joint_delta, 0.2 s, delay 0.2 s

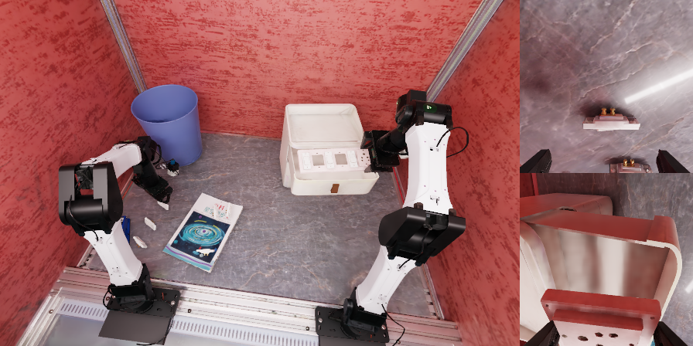R joints -9 111 130 -90 -14 74, 404 -321 289, 34 18 -92, -92 -14 -37, 69. L joints 12 109 78 -59 0 41, 339 374 67, 0 1 -100, -49 -87 -1, 79. Camera -114 -32 821, 62 4 -78, 10 -99 2

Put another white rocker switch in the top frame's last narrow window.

R496509505511491493485 L502501499492505502499
